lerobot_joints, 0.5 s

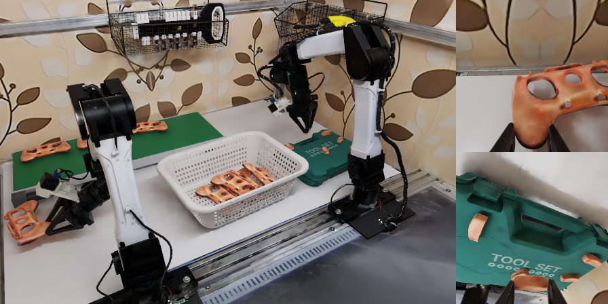R joints 2 102 81 -82 10 -24, 271 -321 117, -20 -18 -96, 47 -88 6, 30. L joints -4 109 50 -38 -65 -96, 277 443 50, 1 91 -42, 100 -2 -2, 28. Camera -474 383 634, 74 -42 -52, -49 -87 -1
{"right_j1.pos": 1.6, "right_j2.pos": 101.6, "right_j3.pos": 80.9, "right_j4.pos": -82.1, "right_j5.pos": 10.3, "right_j6.pos": -24.1, "right_grip.pos": 33, "left_j1.pos": -4.0, "left_j2.pos": 109.0, "left_j3.pos": 49.9, "left_j4.pos": -37.9, "left_j5.pos": -65.4, "left_j6.pos": -95.6, "left_grip.pos": 31}

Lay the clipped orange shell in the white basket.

{"right_j1.pos": 3.0, "right_j2.pos": 102.3, "right_j3.pos": 85.3, "right_j4.pos": -83.3, "right_j5.pos": 5.4, "right_j6.pos": -12.0, "right_grip.pos": 0, "left_j1.pos": -5.9, "left_j2.pos": 94.1, "left_j3.pos": 60.0, "left_j4.pos": -57.6, "left_j5.pos": -52.4, "left_j6.pos": -77.4, "left_grip.pos": 0}
